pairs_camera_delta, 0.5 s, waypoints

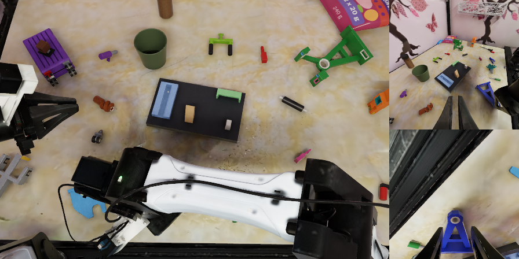R -77 161 643, 0 39 92, -71 -65 28, 45. L -213 -39 540, 85 -28 44, 45 81 -36, 9. Camera 712, -1 -41 -91

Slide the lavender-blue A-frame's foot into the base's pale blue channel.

R: position x=+4 y=+6 z=+20 rotation rx=-0.5 ry=+0.8 rz=+0.6 grip=+1 | L: position x=+0 y=+0 z=+0 grip=-1
